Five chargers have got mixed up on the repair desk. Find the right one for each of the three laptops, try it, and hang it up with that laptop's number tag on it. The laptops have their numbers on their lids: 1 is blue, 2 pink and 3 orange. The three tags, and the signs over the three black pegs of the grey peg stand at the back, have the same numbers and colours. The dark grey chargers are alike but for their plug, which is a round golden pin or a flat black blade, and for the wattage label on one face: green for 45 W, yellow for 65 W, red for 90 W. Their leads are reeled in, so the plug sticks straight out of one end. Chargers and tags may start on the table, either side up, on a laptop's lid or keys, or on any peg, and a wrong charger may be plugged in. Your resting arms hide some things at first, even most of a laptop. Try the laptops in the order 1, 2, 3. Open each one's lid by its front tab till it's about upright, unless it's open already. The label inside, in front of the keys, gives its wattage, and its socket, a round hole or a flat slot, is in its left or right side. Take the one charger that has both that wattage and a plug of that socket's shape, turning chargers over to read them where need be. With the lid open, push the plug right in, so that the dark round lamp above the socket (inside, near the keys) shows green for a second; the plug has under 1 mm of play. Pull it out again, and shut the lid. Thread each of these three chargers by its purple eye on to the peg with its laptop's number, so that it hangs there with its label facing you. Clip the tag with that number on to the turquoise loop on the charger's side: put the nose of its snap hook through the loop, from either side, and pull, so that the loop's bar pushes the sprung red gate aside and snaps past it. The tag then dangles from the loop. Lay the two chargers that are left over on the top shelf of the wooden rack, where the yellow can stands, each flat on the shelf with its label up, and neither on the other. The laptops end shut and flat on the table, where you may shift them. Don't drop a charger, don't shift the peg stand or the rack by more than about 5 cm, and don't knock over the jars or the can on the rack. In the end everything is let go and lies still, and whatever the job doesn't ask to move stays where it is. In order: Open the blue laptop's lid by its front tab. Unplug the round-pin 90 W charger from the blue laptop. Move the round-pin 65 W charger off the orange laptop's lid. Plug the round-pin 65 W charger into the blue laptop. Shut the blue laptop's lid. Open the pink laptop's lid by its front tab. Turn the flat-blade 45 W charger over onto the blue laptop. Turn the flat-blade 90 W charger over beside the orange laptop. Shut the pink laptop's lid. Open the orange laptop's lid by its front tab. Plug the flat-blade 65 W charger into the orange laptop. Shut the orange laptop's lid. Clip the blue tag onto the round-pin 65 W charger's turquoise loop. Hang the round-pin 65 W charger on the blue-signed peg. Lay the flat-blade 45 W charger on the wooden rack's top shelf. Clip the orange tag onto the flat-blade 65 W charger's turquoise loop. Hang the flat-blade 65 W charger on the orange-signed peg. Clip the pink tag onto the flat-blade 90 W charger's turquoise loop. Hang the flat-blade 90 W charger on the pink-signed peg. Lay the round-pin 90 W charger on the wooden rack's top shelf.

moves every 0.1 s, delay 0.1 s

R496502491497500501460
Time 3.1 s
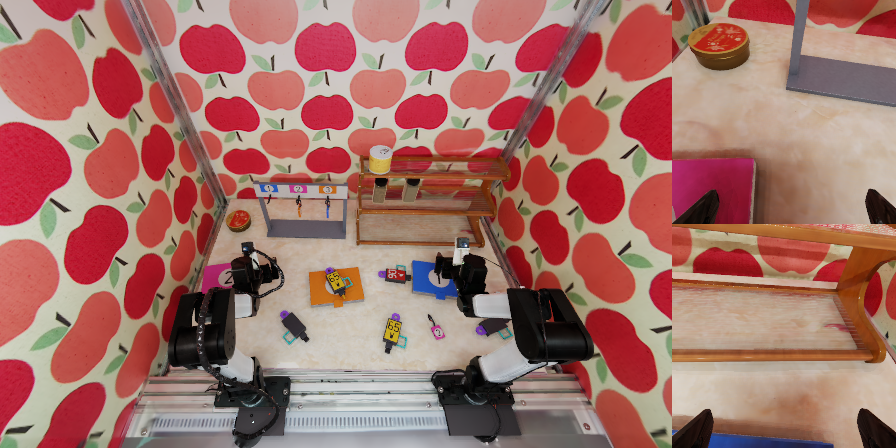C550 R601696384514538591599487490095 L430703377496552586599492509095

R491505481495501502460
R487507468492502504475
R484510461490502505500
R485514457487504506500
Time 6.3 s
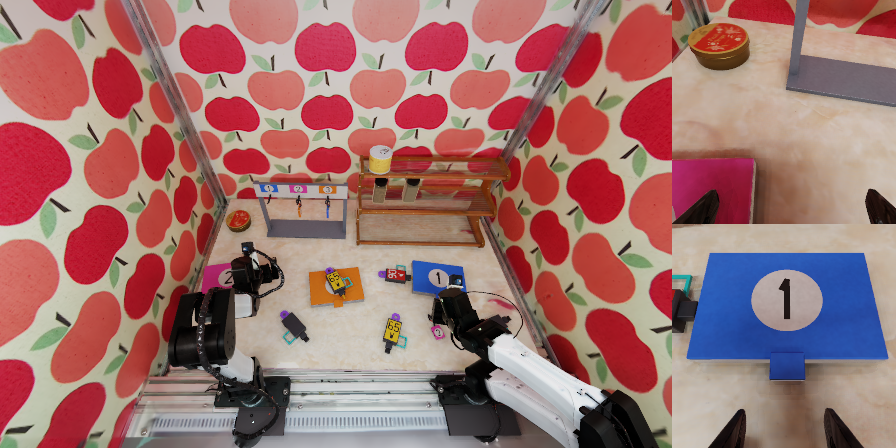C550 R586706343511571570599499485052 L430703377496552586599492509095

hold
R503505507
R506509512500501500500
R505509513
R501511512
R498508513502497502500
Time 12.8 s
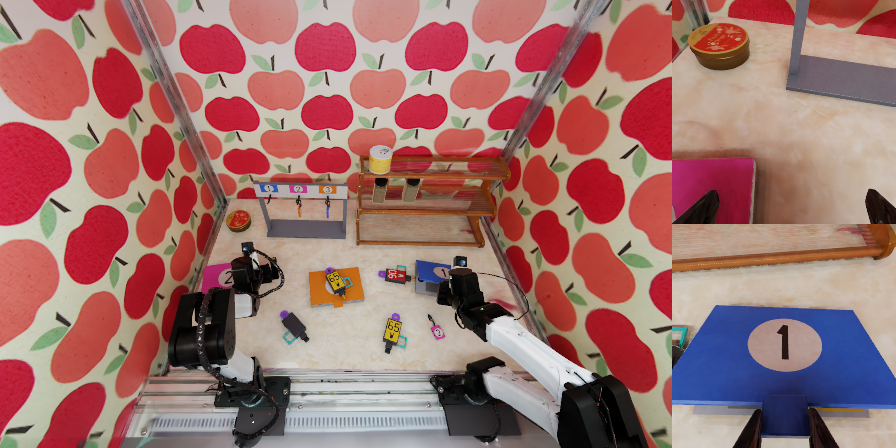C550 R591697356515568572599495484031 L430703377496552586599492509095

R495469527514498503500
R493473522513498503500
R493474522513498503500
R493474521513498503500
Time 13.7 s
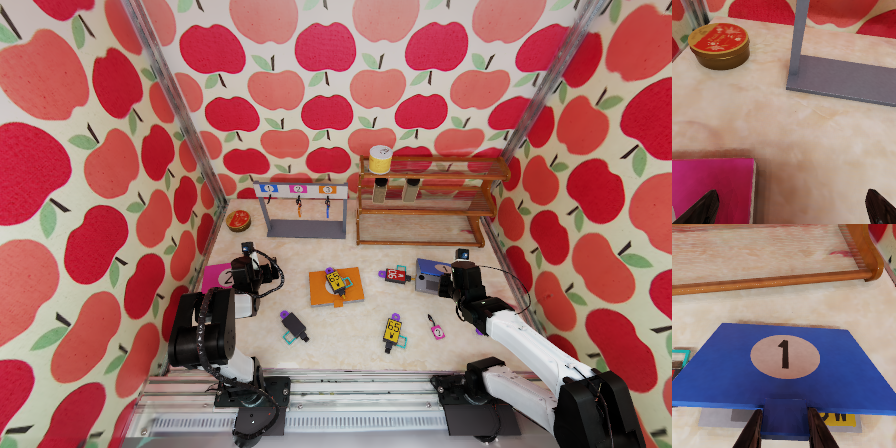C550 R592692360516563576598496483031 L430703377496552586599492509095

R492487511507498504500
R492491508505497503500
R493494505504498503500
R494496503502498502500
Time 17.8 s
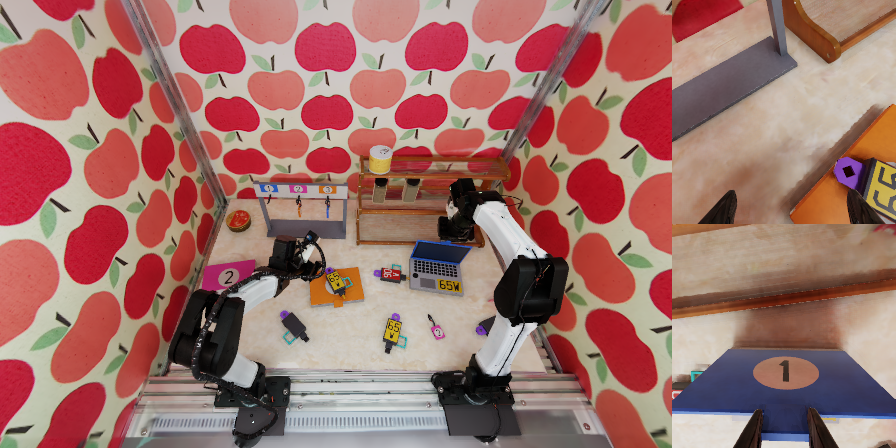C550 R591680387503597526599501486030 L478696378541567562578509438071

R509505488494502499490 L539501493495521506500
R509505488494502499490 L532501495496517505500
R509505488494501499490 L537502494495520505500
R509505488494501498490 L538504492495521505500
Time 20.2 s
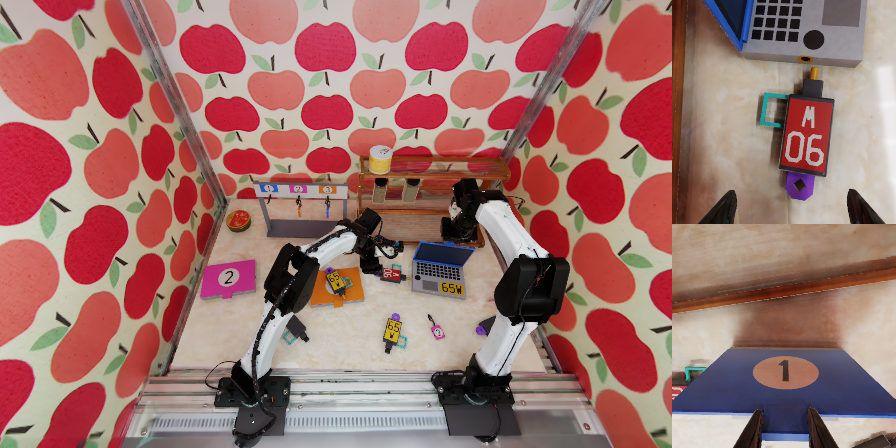C550 R593681385503597522599500484030 L538704379549587501492506400071

R501503497 L506505488494507502500
R501503498 L509504489494507501500
R501503498 L510504489494508501500
R501503498 L509505487494508502500
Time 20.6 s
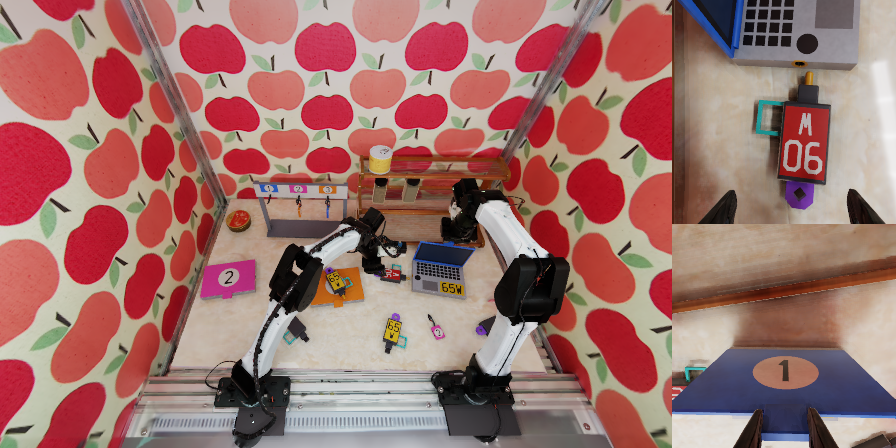C550 R593681385503597522599500484030 L539705379548588499489505401071

R501503498 L507504487494506502500
R501503498 L504504487494505501500
R501503498 L501503488494504501500
R501503498 L500503490495503500500
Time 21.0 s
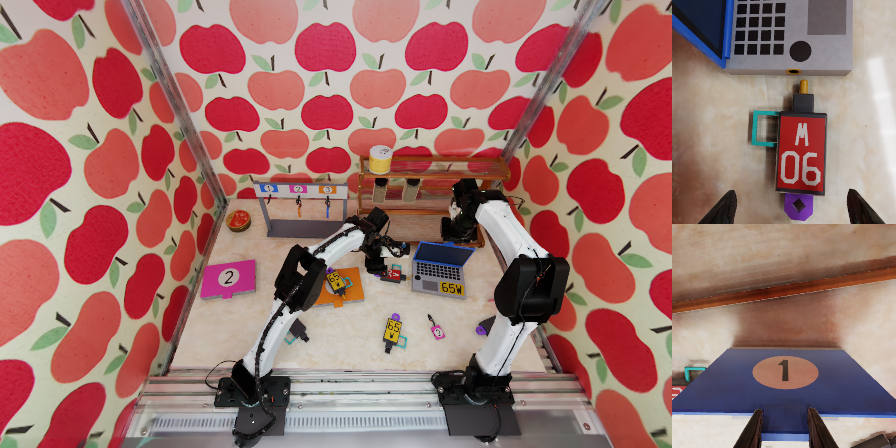C550 R593681385503597522599500484030 L541705378547588496485504401071

R500503498 L501503491495503500500
R500503498 L501503491495502500500
R500503498 L501502492496502500500
R501503498 L500502494497502500500
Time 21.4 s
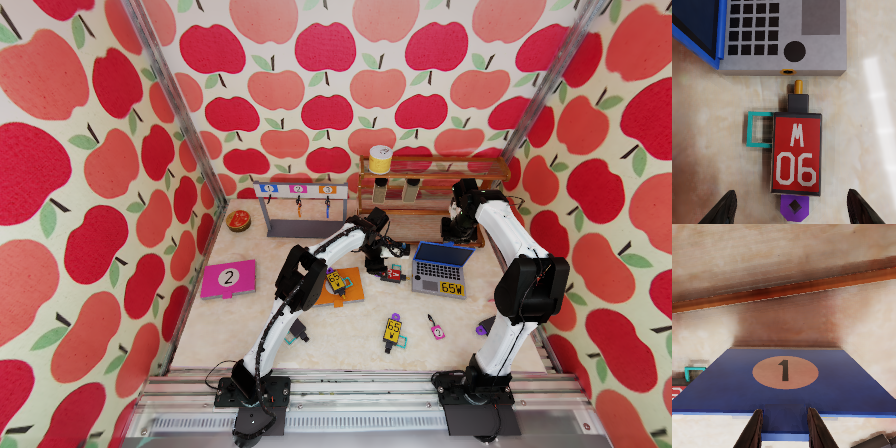C550 R593681385504597522599500484030 L542705377547588494484502401071

R501503498 L501500496
R501503498 L501499499
R501503498
R501503498
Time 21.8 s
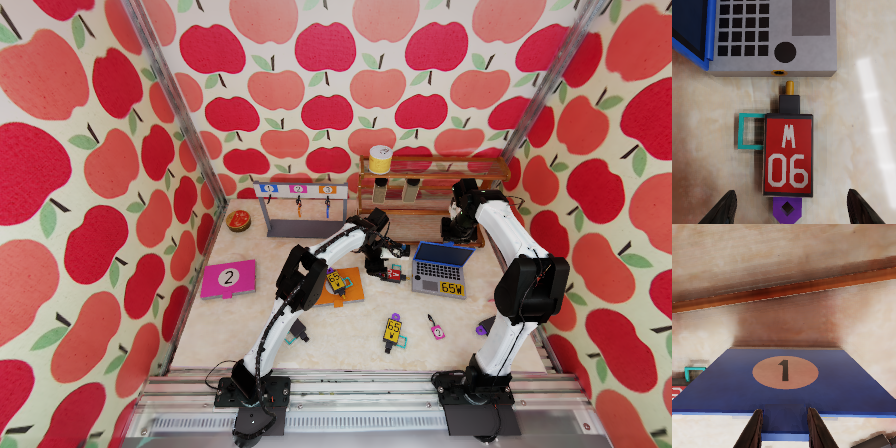C550 R593681385504597522599500484030 L542706376547588491482500402071

R500503498
R500503498
R500503498499499500523
R501503498499499500523
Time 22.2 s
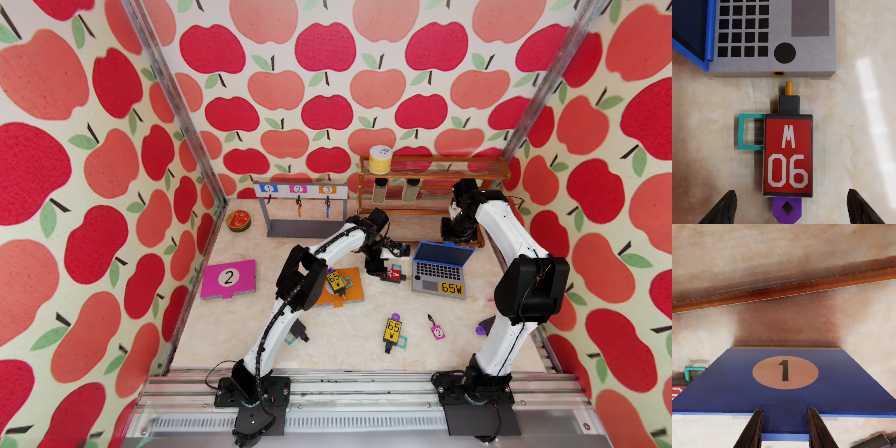C550 R593681384505598520599499484036 L542706376547588491482500402071

R499501502501499501516
R495494513507499503500
R495495512507499503500
R495495513507499503500
R495495513507499503500
R495495513507499503500
R495495513507499503500
R495495513507499503500
R496495513507499503500
R496495513507499503500
R495495513507499503500
R495495513507498503500
R495495513507499503500
R495495513507499503500
R495495513507499503500
R495495513507499503500
R495495513507499503500
R494485511507498503500 L492499502
R493477510507498503500 L486498504500501500500
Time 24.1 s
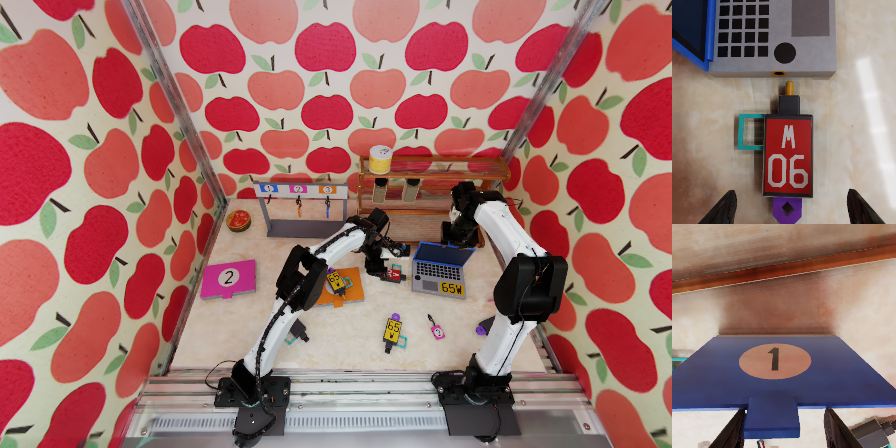C550 R594683381507599515599496484052 L542706376547588491482500402071

R493471509507498503500 L482498504499502500500
R492469517511498504500 L483498503
R492467520514498504500 L486497502
R491469520514498504500 L491497499
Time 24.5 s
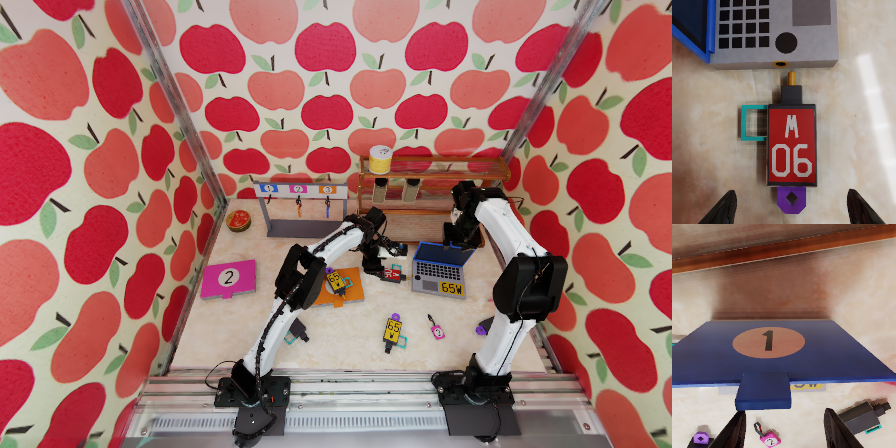C550 R595680378508599509599494484052 L539706378546588491480500402071

R491468521514498504500 L495496497
R491468522515498505500 L496496497
R491469522514498505500 L496496497
R491472521514498505500 L496496498
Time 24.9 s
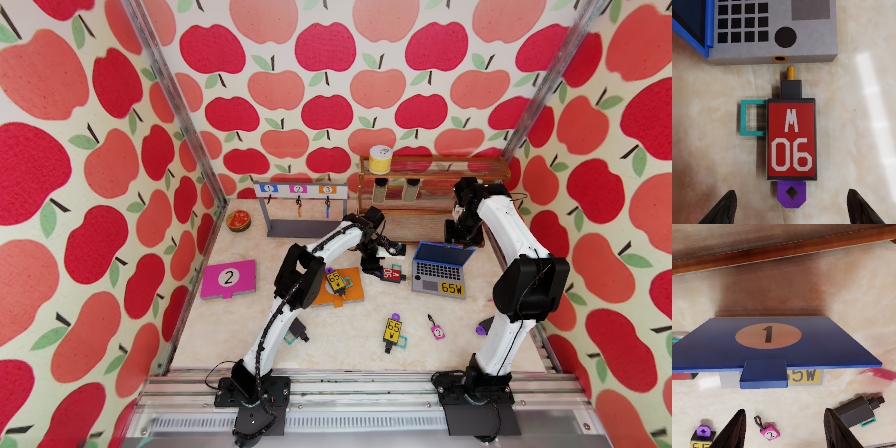C550 R595676377508599509598494484052 L539706377546588490480500402071

R490471522514498505500 L496497499
R490474522514498505500 L497495500
R491476522514498505500 L499494500
R491480522514498505500 L500493500
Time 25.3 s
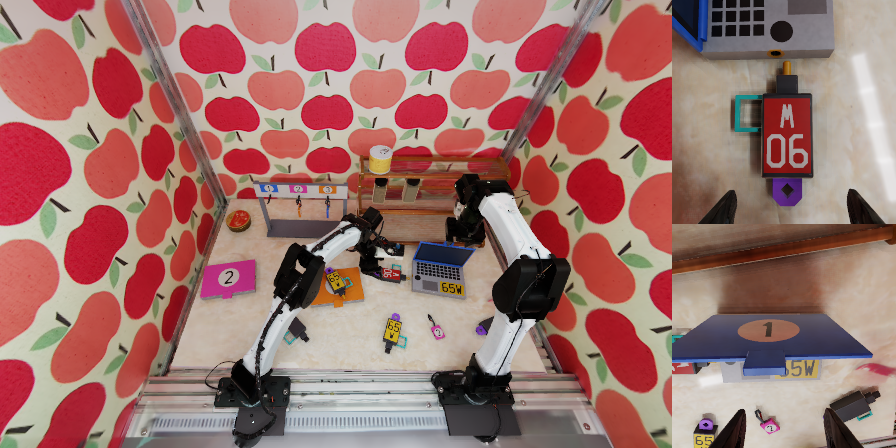C550 R595674377508599509598494484052 L537707377546588489480498402071

R490481523514498505500 L501493500
R490481524515498505500 L501494501
R491481525515498505500 L501496501
R491483523514498505500
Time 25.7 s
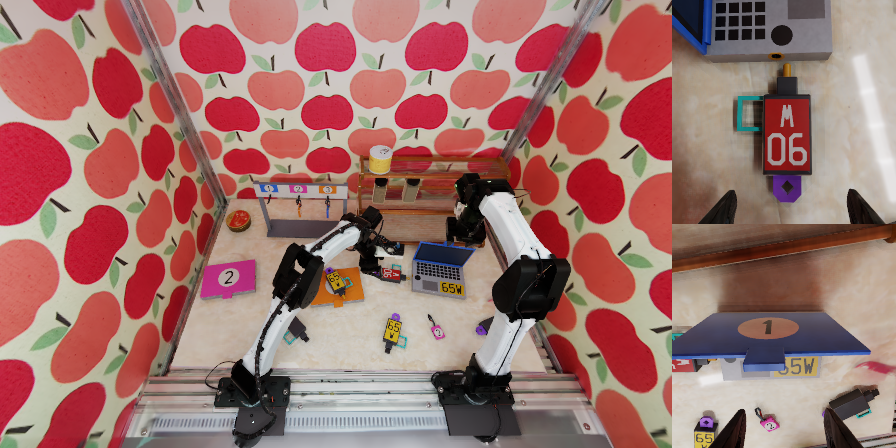C550 R595673378508599510599494484052 L537705377547588489480499402071

R492486519512498504500
R494489513509499503500
R496491508507499501500
R498492504505499500500
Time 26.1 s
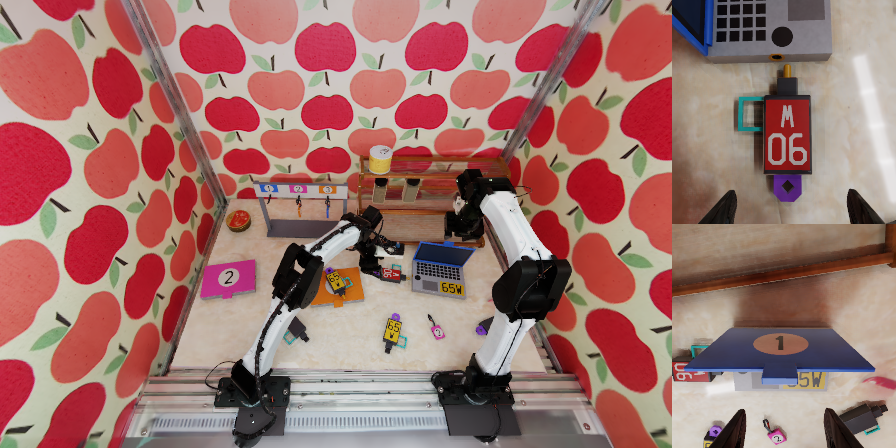C550 R593671382504598517599498484052 L537705377547588489480499402071

R500494502503500500500
R501498499
R501501499
R501502499
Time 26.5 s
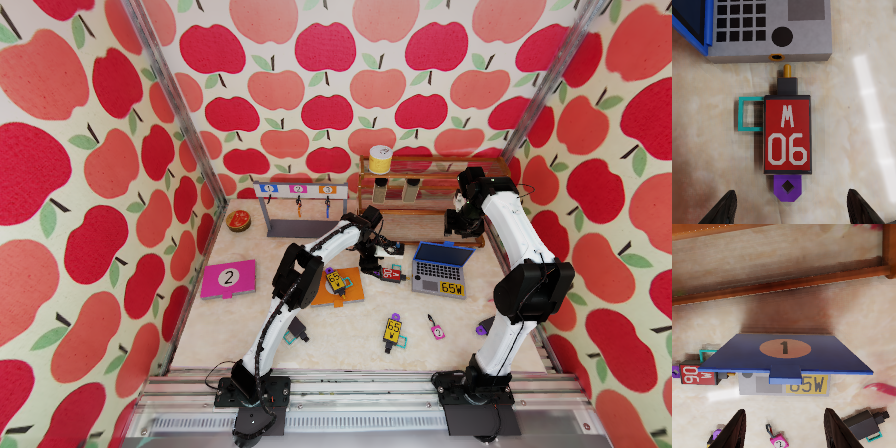C550 R592669383504598521599500485052 L537705377547588489480499402071

R501502499
R501502499
R501502499
R501502499
R501502499
R501502499
R501502499
R501502499 L506508498
L512516496500501501500
L511517496
L512523496
L511528496
L510532498
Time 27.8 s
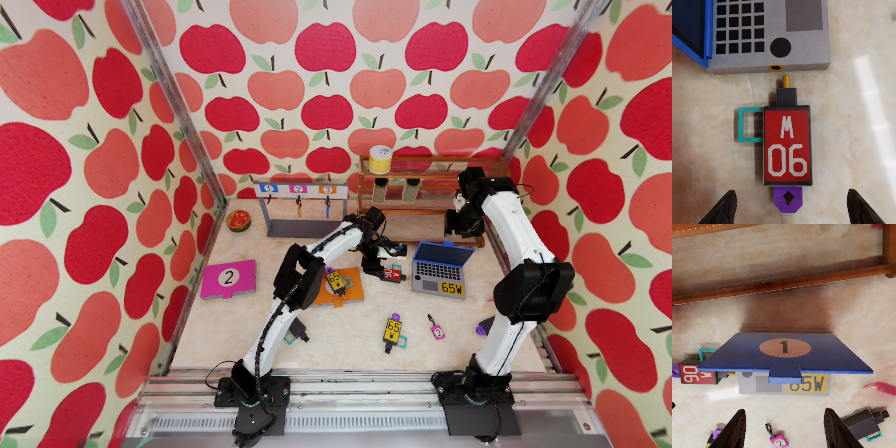C550 R592669383504598521599500485052 L540705376548587490478501402071

L508532498498499502500
L507530498498498503500
L505526498498498503500
L504527497498498503500
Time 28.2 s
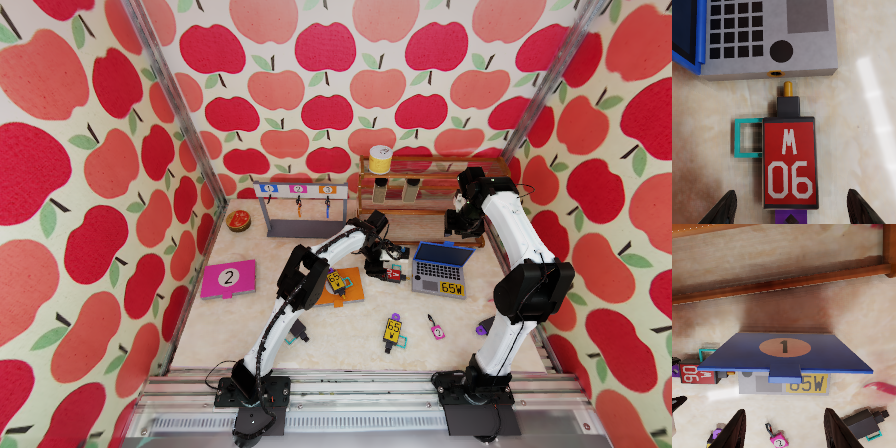C550 R592669383504598521599499485052 L543709376549587490478501402071

L503528497498499503500
L503529497498499504500
L502529496497499504500
L501527496497498504500
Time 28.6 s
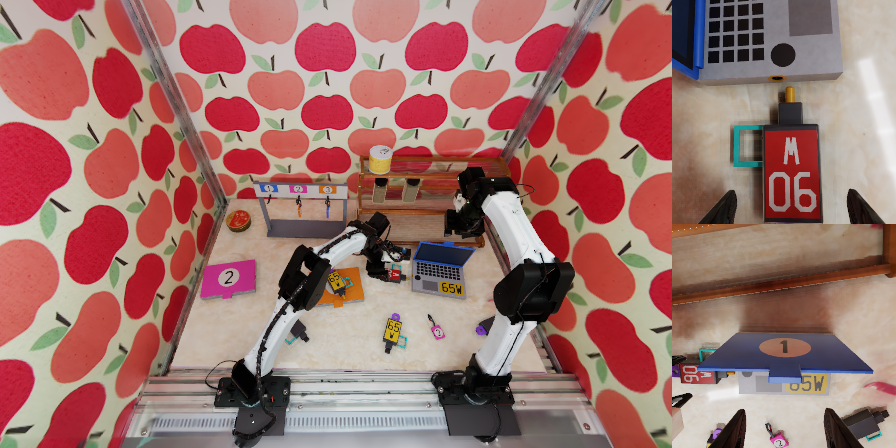C550 R592669383504598521599499485052 L544711376549587491478502403071

L500523497498498504500
L500520498498498503500
L499520497498498504500
L498521496498499504500
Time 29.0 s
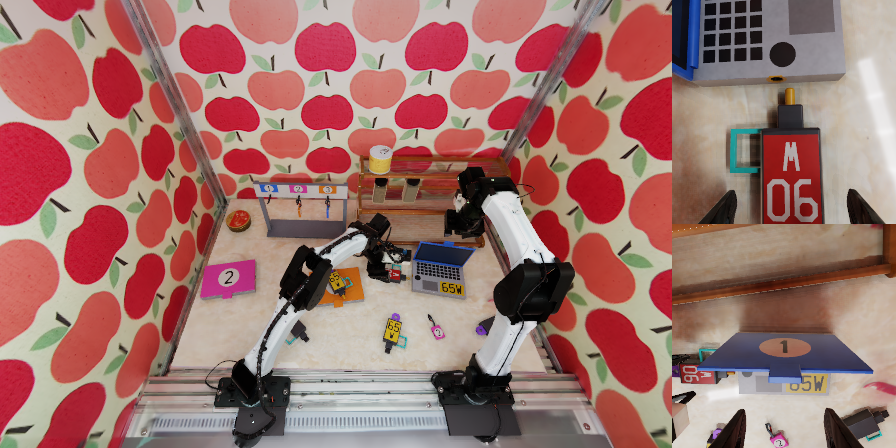C550 R592669383504598521599499485052 L545712376549587491478502402071

L498521496497499504500
L498519496498499504500
L498515498498499503500
L499506499
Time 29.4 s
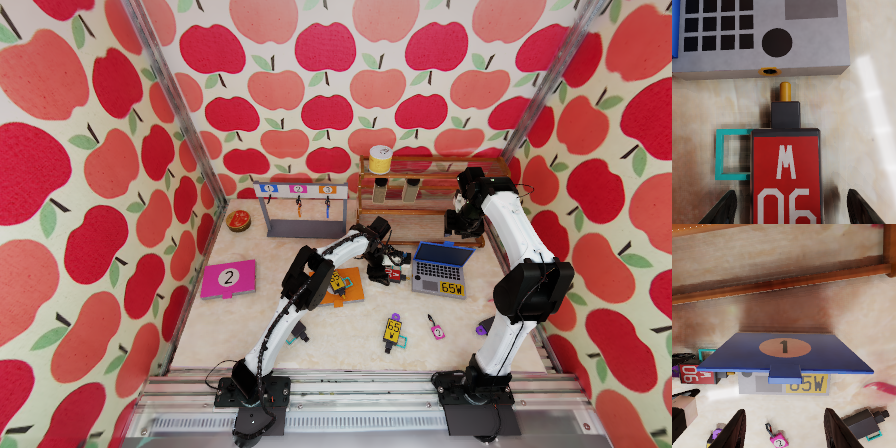C550 R592669383504598520599499485052 L545716375547588489479499402071

hold
L500498501
L500498501
L500498501
L500498501
L500498501
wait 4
L501498500500500500460
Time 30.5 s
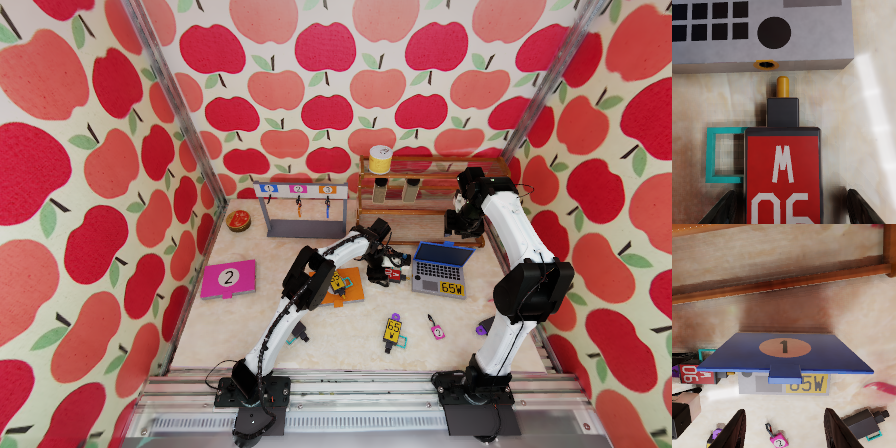C550 R592669383504598520599499485052 L544717375546588489479499402071

L501498500500500500460
L501498501501500500460
L501498501501500499460
L501498501501500499460
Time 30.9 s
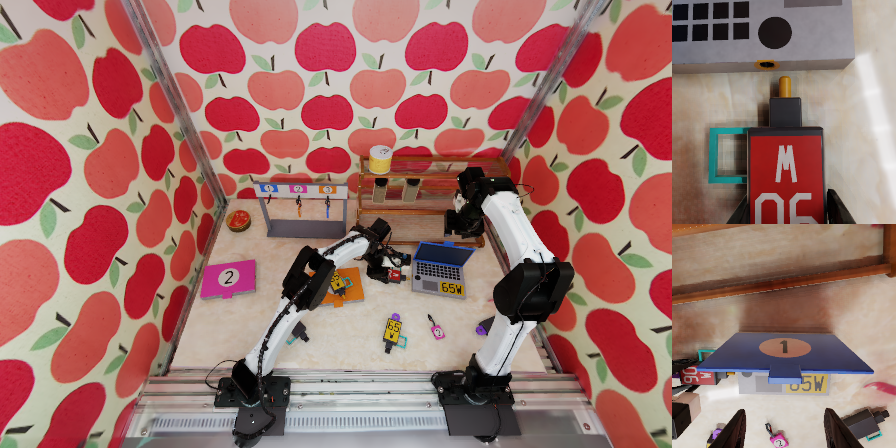C550 R592669383504598520599499485052 L544717375546588489479499402044

L500499501500500500460
hold
hold
hold
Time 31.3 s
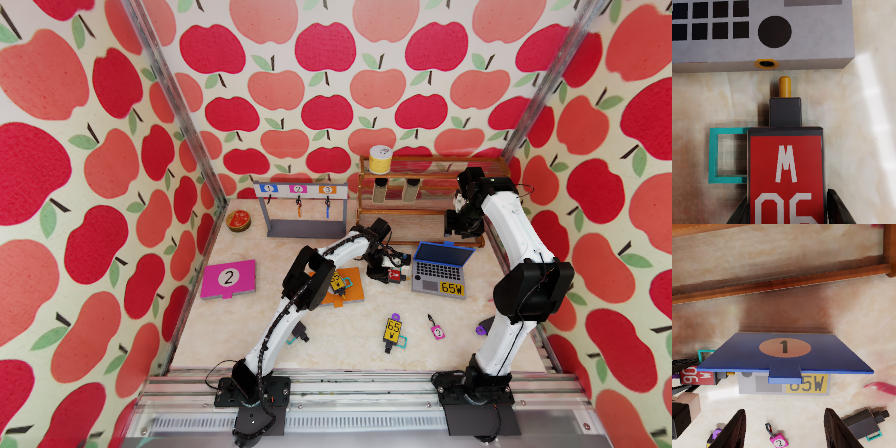C550 R592669383504598520599499485052 L544717375545588489479499402044

hold
hold
hold
hold
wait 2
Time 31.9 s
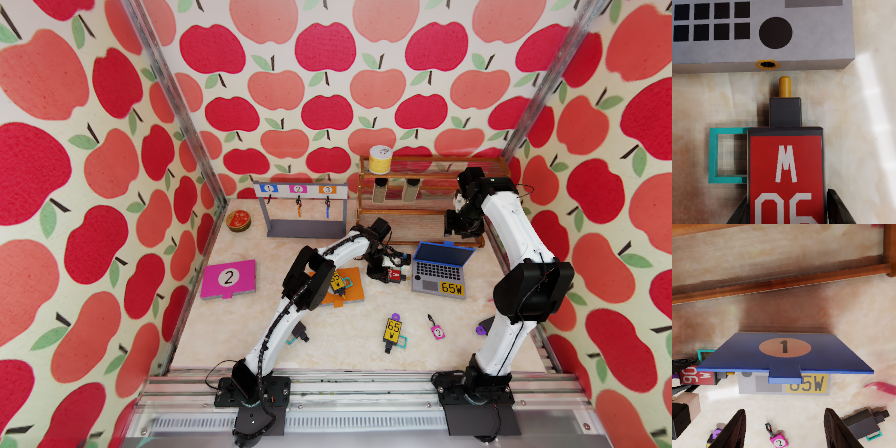C550 R592669383504598520599499485052 L544717375545588489479499402044

L501493499
L501486499
L498473500500499499490
L495464501500497499490
L486460496500492499490
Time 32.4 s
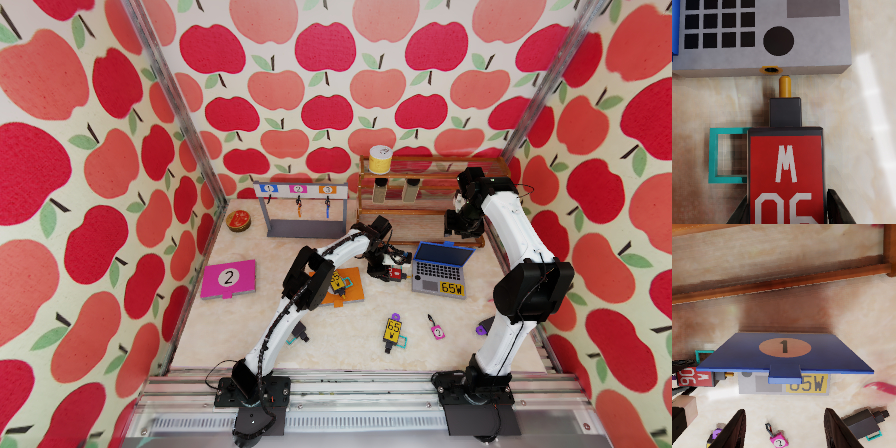C550 R592669383504598520599499485052 L544715376545588489479498402044

L479454492501486499490
L469450489502480498490
L466449492504475497490
L465457497505472496490
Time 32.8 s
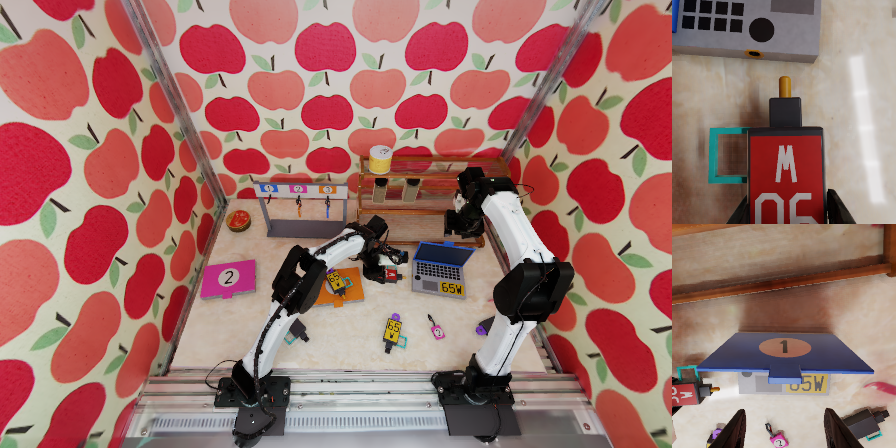C550 R592669383504598520599499485052 L536706368544590492493494400044

L464465499505470496490
L464474499505469496490
L463479498505469497490
L464481498506469496490
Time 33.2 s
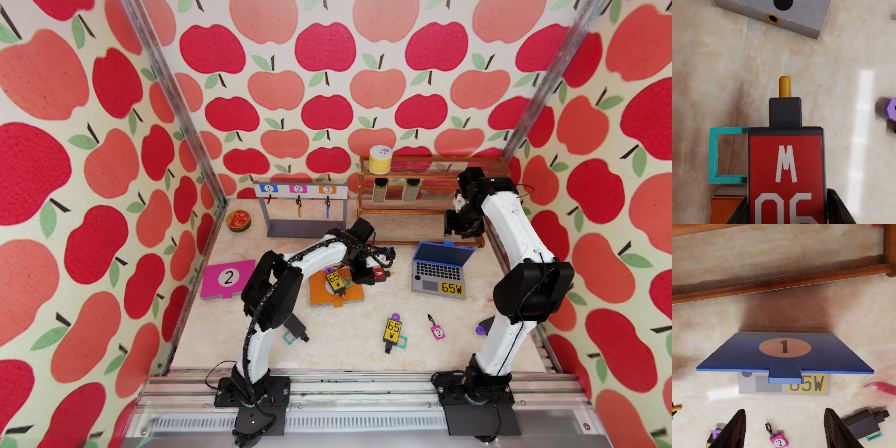C550 R592669383504598520599499485052 L523700363543590504520495402044

L464482500506468496490
R489501498501498500518 L463484500507468496490
R479502496501496500518 L463485500507468496490
R466501494502493500510 L466487501506471496490
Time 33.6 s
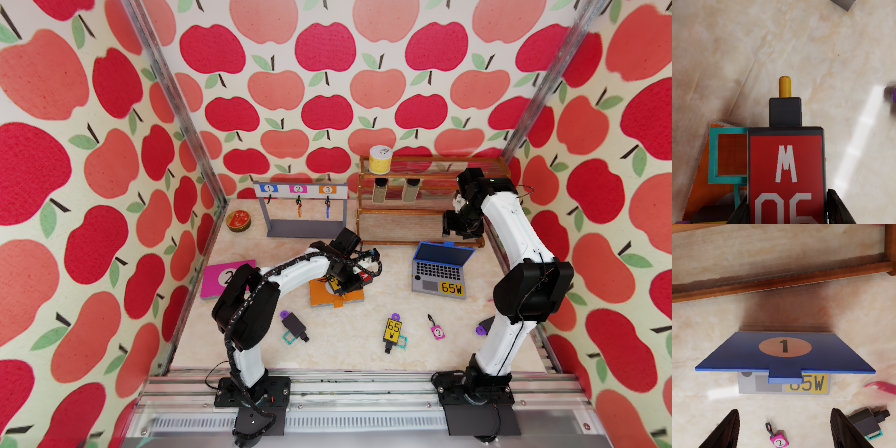C550 R591671382504598519599499486064 L513699358540590515543496410044

R457496494505491500500 L469487502506473497490
R455493494507491501500 L472488504506475497490
R471489496507495501500 L480490505506481497490
R473488498508496501500 L479491503506482497490
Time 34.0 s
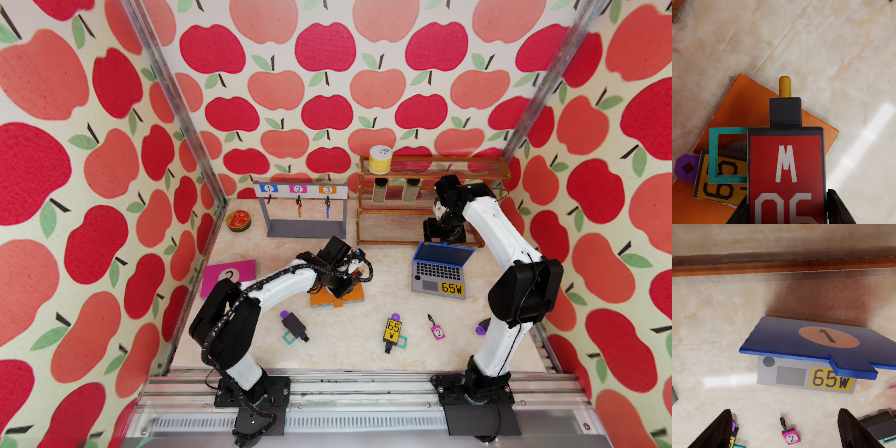C550 R578674379501599517600499496070 L504698355535590524562497422044

R469489497508495500500 L476491502506481497490
R461492494507493500500 L472491499506479498490
R469490496507494500500 L478490503506484498490
R471491497507495501500 L478491503506483498490
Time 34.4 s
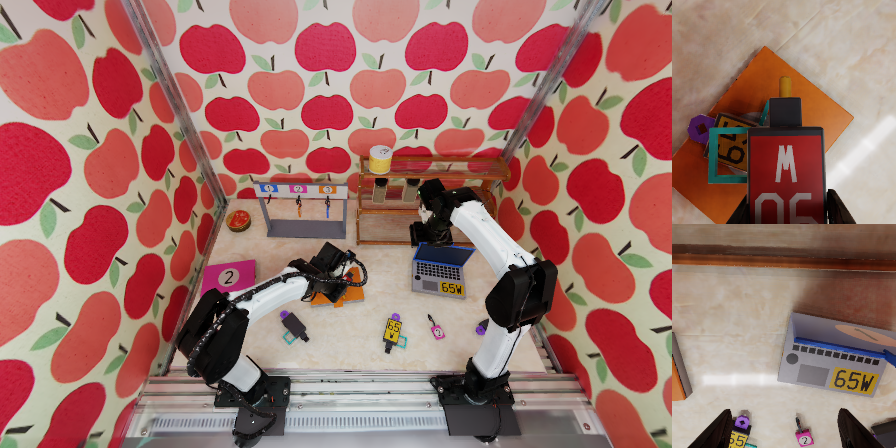C550 R565675376499598519600500505070 L498697352531590531574497433044

R471493497507496501500 L475494500505482498490
R464494496507494501500 L469495496505479499490
R456496494508492501500 L468493496505478499490
R457498495508493501500 L467493497505477499490
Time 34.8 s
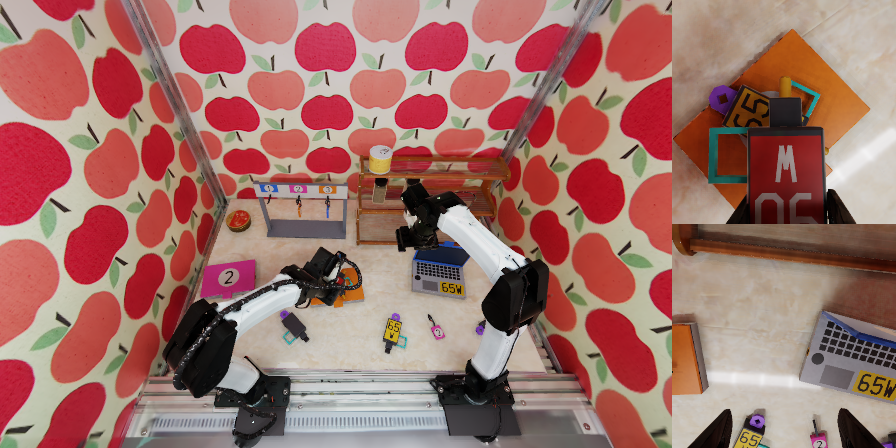C550 R556676374497598521599501511070 L493697350528590535582497442044

R459502496507494501500 L466496496504477499490
R460504498507494501500 L464498494503477500490
R459508499506494500500 L463498493503477501490
R459513499505493500500 L464498493503477501490
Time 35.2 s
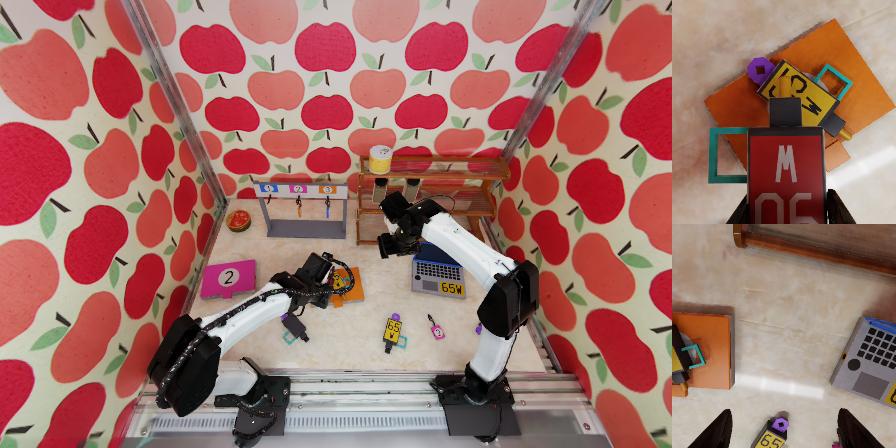C550 R540678370493597525598501521070 L484696346521589540592497460044

R459516499505493500500 L463499493504477501490
R459516499506493500500 L462500492503476501490
R459515499506494500500 L462500492503476501490
R471510502505496500500 L470500495503482502490
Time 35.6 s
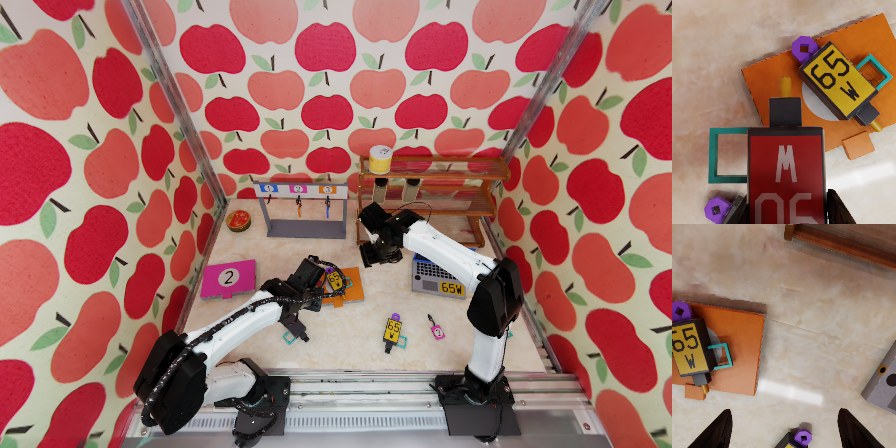C550 R529683367492596525596501529070 L477695343514589543597497475044

R472511503505496501500 L470500495503482502490
R469510503506496502500 L468501494503481502490
R461513502506494502500 L464501491503479502490
R468510500505495501500 L470500494504483502490
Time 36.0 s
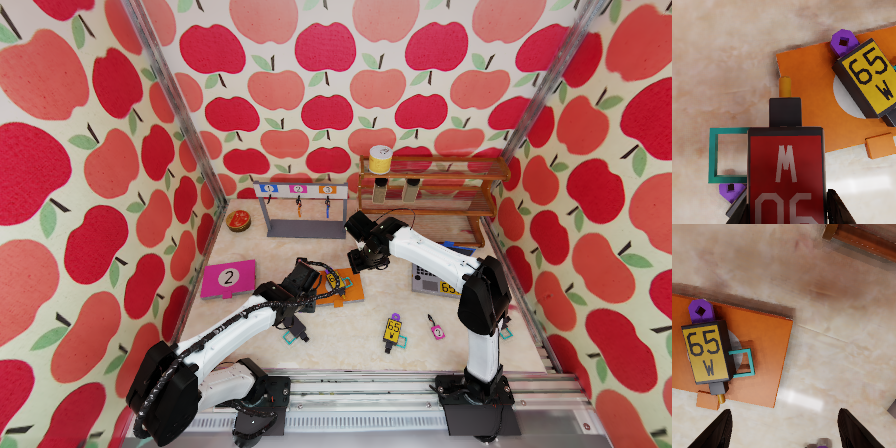C550 R520689365490596526594500535070 L471695341508589544599496490044

R467509501505495501500 L470500493503482503490
R464505504507495502500 L468501493503481503490
R457507505508494503500 L463502490503479503490
R465504503507495503500 L468502492503483503490
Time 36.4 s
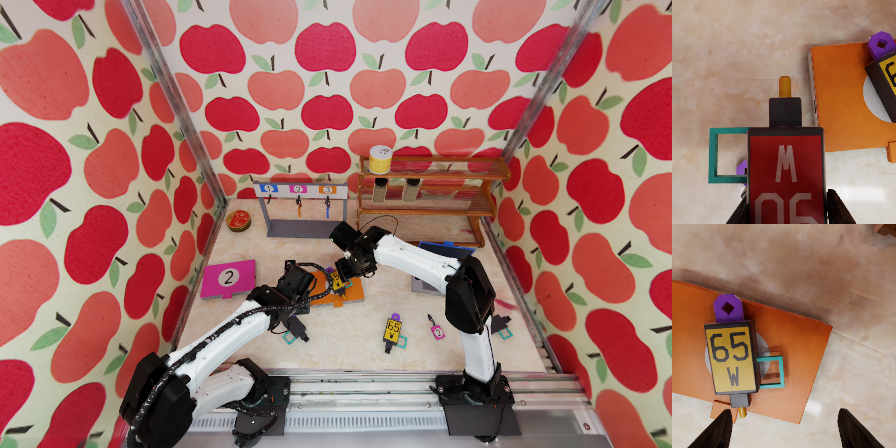C550 R509696362489596526591499542070 L464695337501589545600496506044

R469504503506496503500 L464503490503480504490
R471501505506496503500 L459504488502476504490
R476498508506498503500 L451508484502471504490
R482496506505498502500 L448511482502469504490
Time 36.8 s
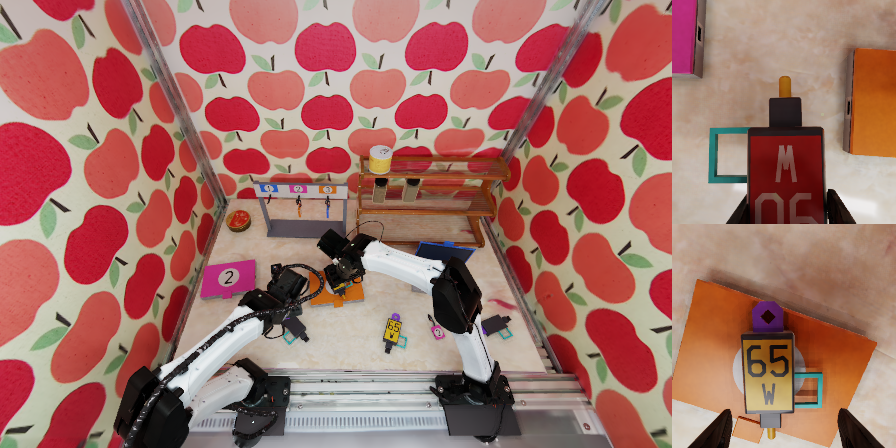C550 R502700361487596527589499546070 L456695334492589544597496525044

R490493506505499502500 L448517480502469504490
R493491508505500502500 L448521480502469505490
R493491508504500502500 L461515486502478505490
R493491507504500502500 L465515488503480505490
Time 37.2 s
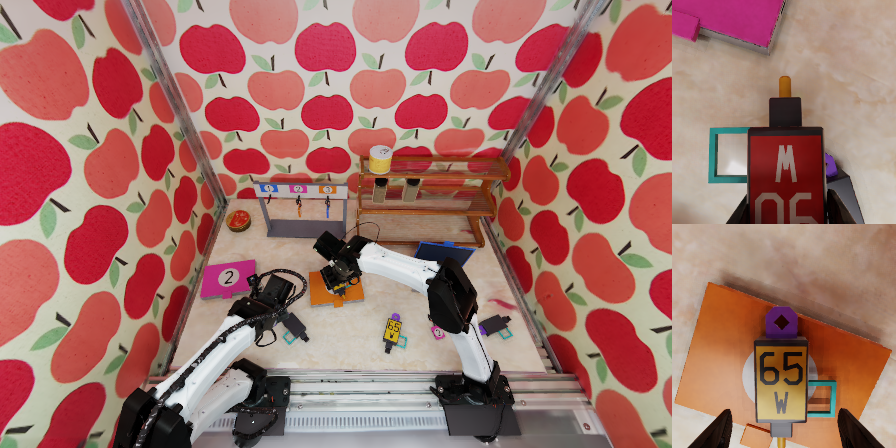C550 R501700361487595527588499547070 L446700329482590540588497548044

R494492506504500502500 L467514490503481505490
R497497503 L466516489503481505490
L472517492503485505490
L480515496505489505490
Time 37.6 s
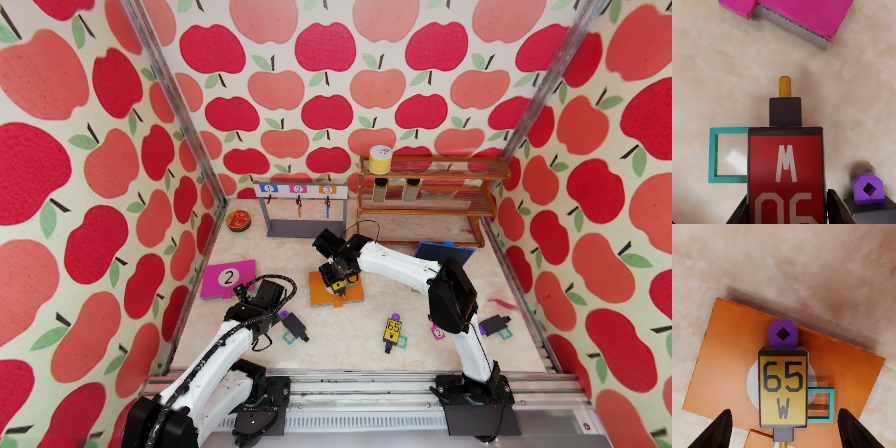C550 R499698363485594530589499546070 L438706324474591534577499563044

L484514499505492505490
L485512500505493505490
L485509501505493505490
L487509501504494505490
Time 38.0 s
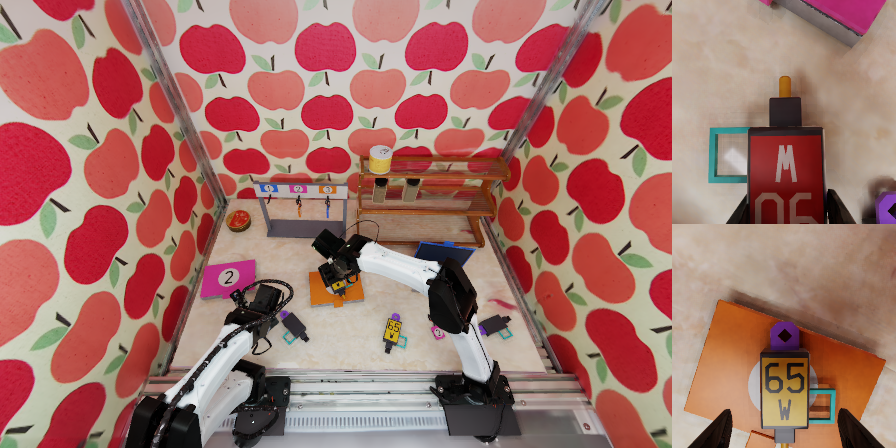C550 R499698363485594531589499546070 L436710324473590534575497567044

L488509500504495505490
L488510500503496505490
L488510499503496505490
L489506500503496505490
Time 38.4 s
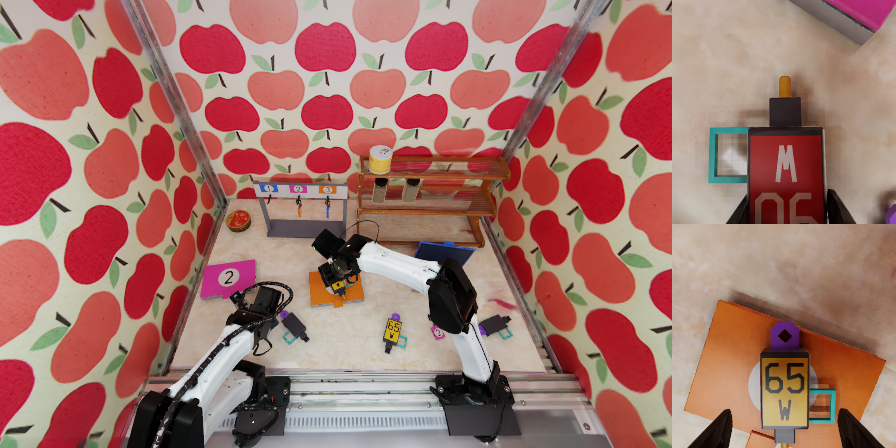C550 R499698363485594531589499546070 L436713324472590533574498568044

L490503500504497505490
L490502500503497505490
L489502498503497505490
L489502498503497505490
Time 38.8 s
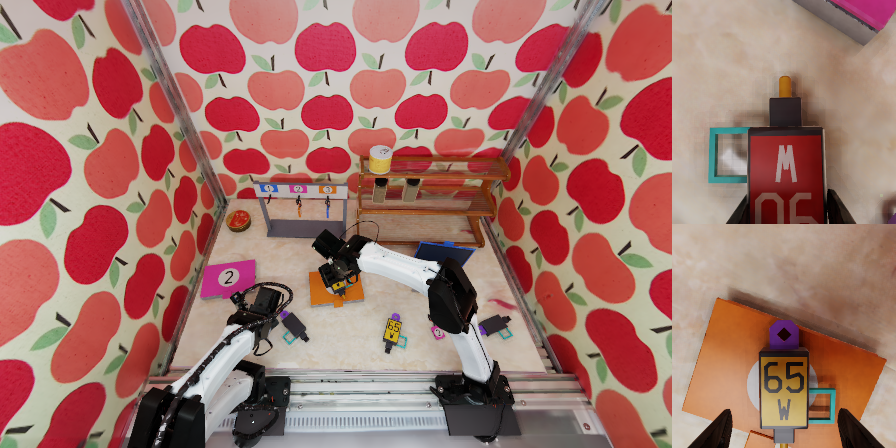C550 R499698363485594530589499546070 L436713324473590534574497568044

L489502497502497505490
L491500498502497505490
L493499500502498504490
L496499501
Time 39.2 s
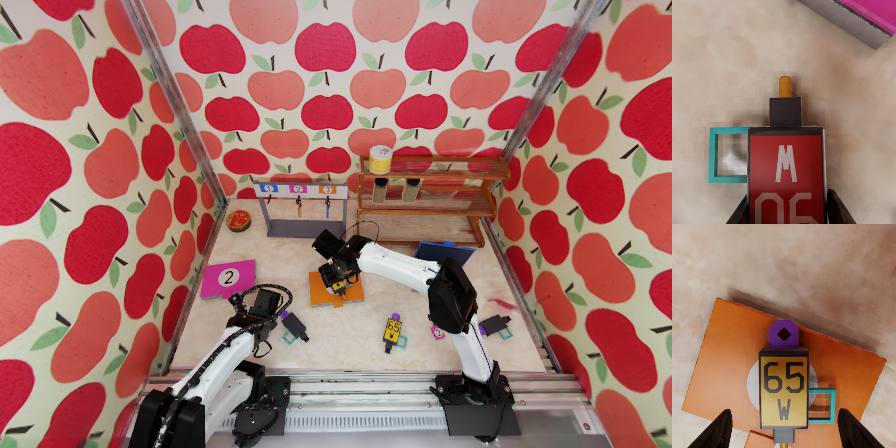C550 R499698363485594530589499546070 L434714323469589534572498569044

hold
hold
hold
hold
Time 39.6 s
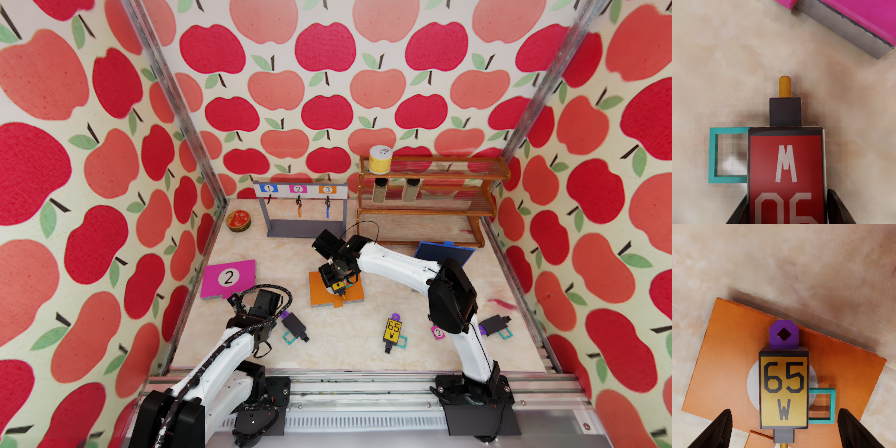C550 R499698363485594530589499546070 L433714324467588535572499570044

hold
L502502499
L502503499
L502506499
L501508500499501500490
L501508500
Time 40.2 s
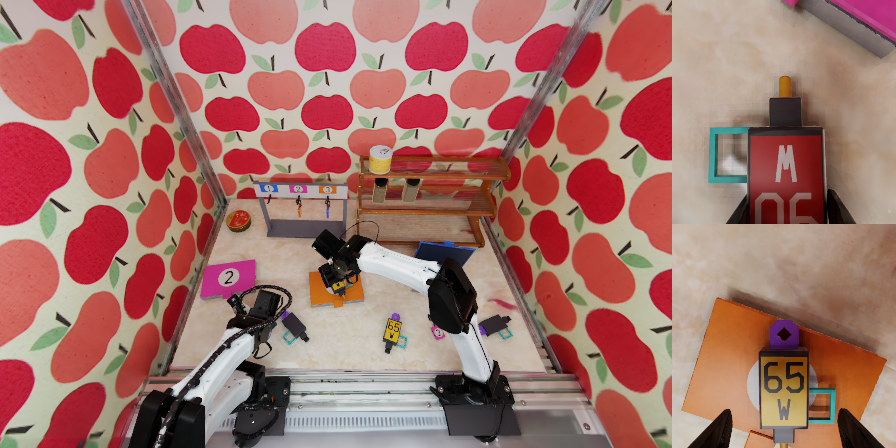C550 R499698363485594530589499546070 L433714323467588535571498570044

L501506501
L502505501
L502503502
L501502501
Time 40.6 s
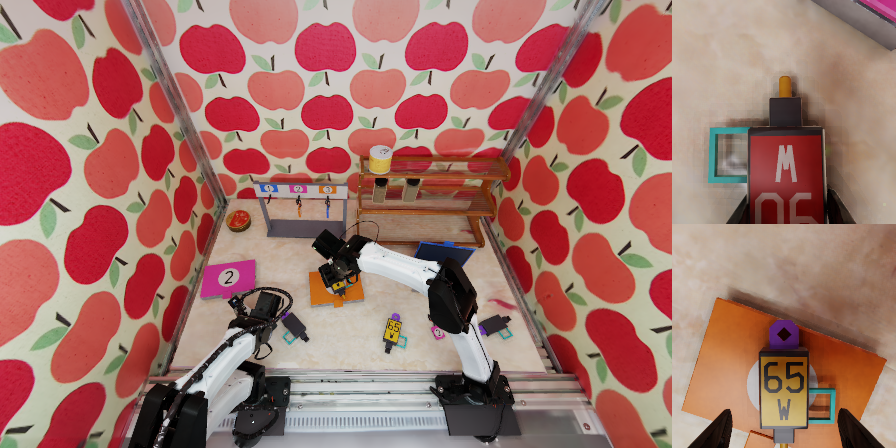C550 R499698363485594530589499546070 L433717323467588535571499570044

L501501501500501500522
L501501500499501500522
L501501500499502500520
L501502499
